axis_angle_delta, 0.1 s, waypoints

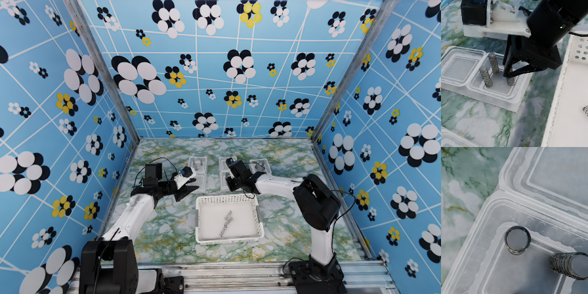R 413 -32 56, 56 23 -79, 37 -93 0, 25. L 330 146 190, 32 -83 -45, -94 -32 -9, 35. Camera -74 84 878, 66 -7 -75, -10 -99 1

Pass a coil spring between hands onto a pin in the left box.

right position: 0.1 0.2 3.7; rotation: 0.08 -0.94 0.33 0.3; gripper: 2.6
left position: 0.0 -0.1 0.0; rotation: -0.84 -0.47 -0.29 0.9; gripper: 3.5
